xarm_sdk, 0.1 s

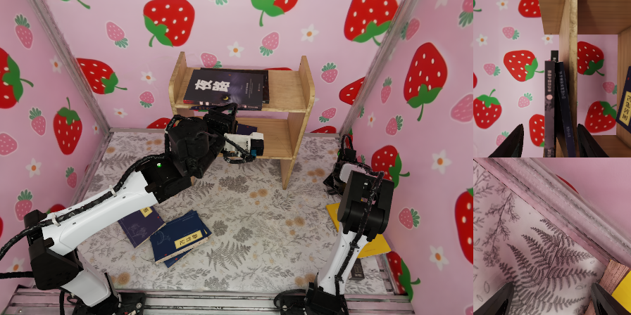R 413 -496 18, 22 -36 -91, -79 -62 5, 83. L 360 -52 457, 90 -43 -2, -1 2 -100, 54. Camera -120 -62 872, 64 0 -77, 1 -100 1
right.set_servo_cartesian([413.0, -496.0, 18.2, 176.7, -25.0, -50.6])
right.set_gripper_position(743)
left.set_servo_cartesian([359.5, -51.8, 457.4, -91.1, 0.5, -115.5])
left.set_gripper_position(482)

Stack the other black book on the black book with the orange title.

right.set_servo_cartesian([428.2, -508.6, 61.1, 180.3, -32.0, -52.8])
right.set_gripper_position(746)
left.set_servo_cartesian([359.6, -52.0, 457.2, -91.1, 0.5, -115.5])
left.set_gripper_position(481)
